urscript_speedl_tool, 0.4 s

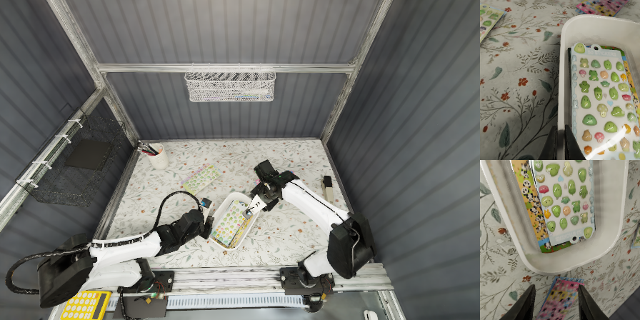R 71 751 388, -29 94 18, -68 -34 65, 44. L -124 811 340, 44 65 62, 86 -10 -51, 6. Camera 876, 0 77 64, 100 0 0

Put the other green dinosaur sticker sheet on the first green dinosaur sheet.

speedl(in_tool([0.131, 0.016, 0.050, 0.33, 0.00, -0.22]), a=5) # right
rq_move(130) # right
speedl(in_tool([0.000, 0.000, 0.000, 0.00, 0.00, 0.00]), a=5) # left
rq_move(255) # left
